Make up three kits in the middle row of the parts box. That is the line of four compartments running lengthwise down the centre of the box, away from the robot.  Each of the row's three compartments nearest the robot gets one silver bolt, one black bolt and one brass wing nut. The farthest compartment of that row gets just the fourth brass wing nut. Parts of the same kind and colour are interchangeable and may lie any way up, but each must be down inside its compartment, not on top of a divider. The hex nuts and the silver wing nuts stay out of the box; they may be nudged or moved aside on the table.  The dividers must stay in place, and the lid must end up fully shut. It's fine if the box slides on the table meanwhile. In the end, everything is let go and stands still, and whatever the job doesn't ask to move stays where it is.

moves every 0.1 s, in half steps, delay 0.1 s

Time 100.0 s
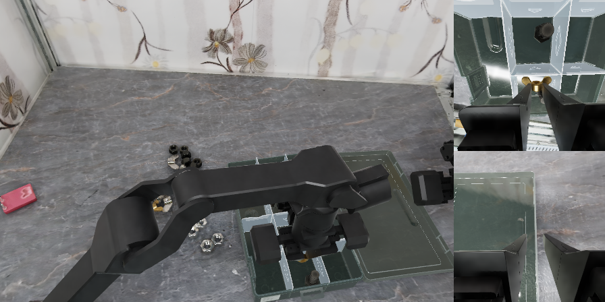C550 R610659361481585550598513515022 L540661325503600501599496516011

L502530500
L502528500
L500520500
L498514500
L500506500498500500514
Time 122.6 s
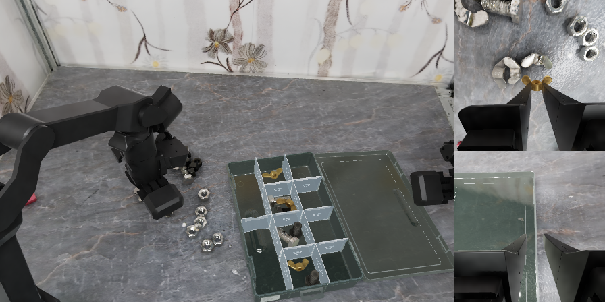C550 R610659361481585550598514515022 L469661357500600499556499417011

L500496502
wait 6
L510498503
L537490509504504502500
L573482514508508503500
L611476512512512505500
L639470504514516505500
L659470486516516501500
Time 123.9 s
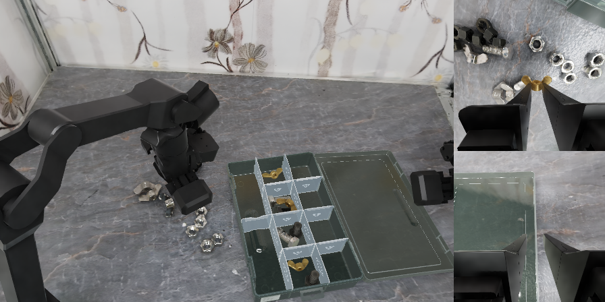C550 R610659361481585550598514515022 L486657359498600505550505413011

L670470465518518498500
L668470445518518496500
L654474428516516495500
L626480427514512495500
L595486436510508495500
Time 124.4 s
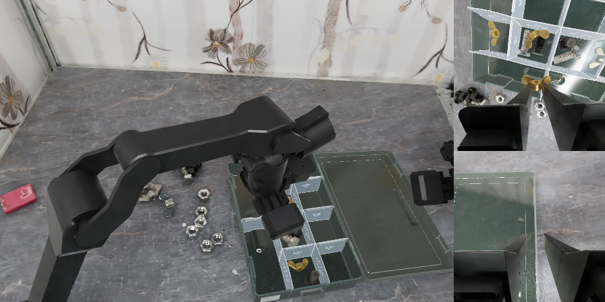C550 R610659361481585550598514515022 L526651347503598519537517408011

L556492457506506497500
L521498484
L504500500
hold
hold
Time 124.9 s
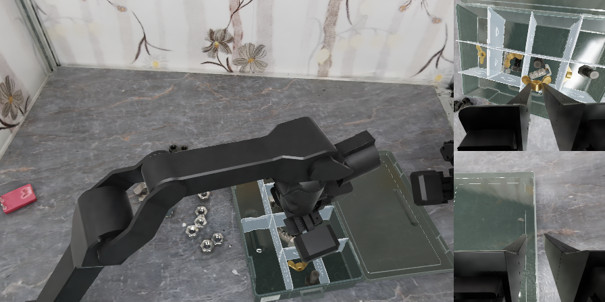C550 R610659361481585550598514515022 L536649340505597523534520408011

hold
hold
L500512500
L498520500
L498526502
L498526500
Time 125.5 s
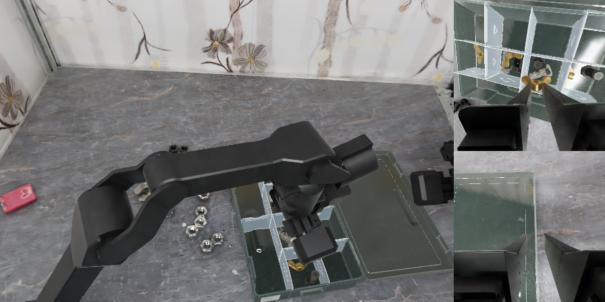C550 R610659361481585550598514515022 L536653340504597523534520408011

L500524500
L500528500
L500526500
L500528500
L500526500
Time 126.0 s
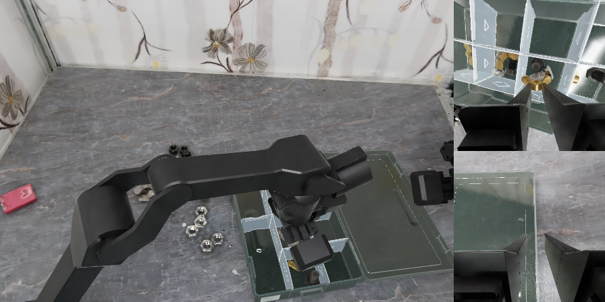C550 R610659361481585550598514515022 L536658340505597523534520408011

L500524500
L500518500
L500512500
L500506500500500500514
L498502500500500500505
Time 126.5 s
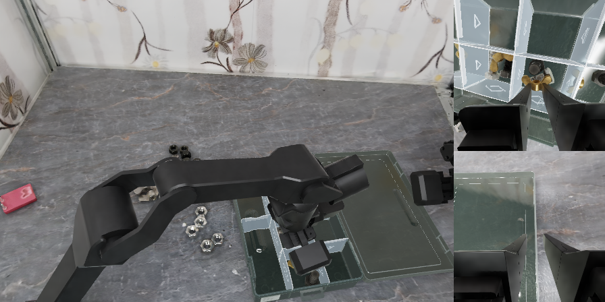C550 R610659361481585550598514515022 L536663340505597523534520408013

hold
L500500500500500500493
L500500500500500500507
hold
hold
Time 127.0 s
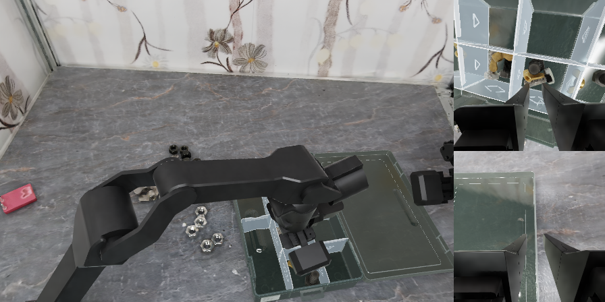C550 R610659361481585550598514515022 L536663340505597523534520408016

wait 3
L500490500
L498482500
L500474500
L500472498
L500470500
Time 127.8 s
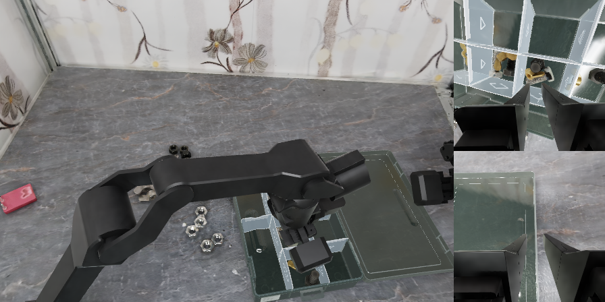C550 R610659361481585550598514515022 L536659340505597523534520408015

L498472500
L498474500
L500486498
L500496500
hold
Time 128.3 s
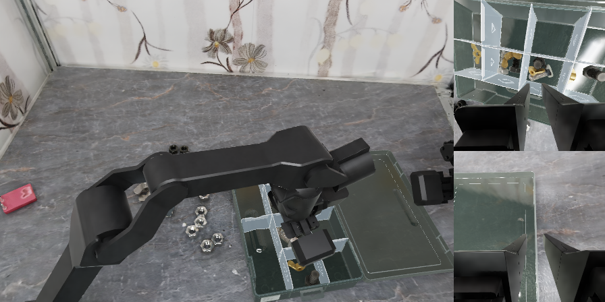C550 R610659361481585550598514515022 L535654340505597523534520408015

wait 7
L498500502500496498500
L489500513500488496500
L476500526501474494500
L465500539501460490500
L454502548501450486500
L443502555500442482500
